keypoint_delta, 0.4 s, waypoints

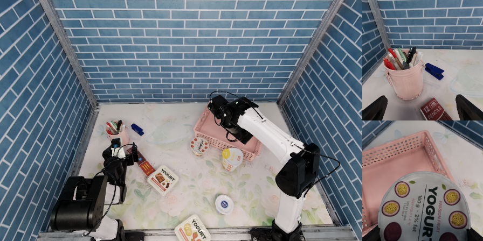R 257 661 495, 46 81 37, 65 -1 -76, 86. L -255 752 473, -12 18 98, 99 3 11, 92. Camera 874, 1 77 64, 100 -1 0

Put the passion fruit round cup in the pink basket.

R604552628525499485491502496 L500500500
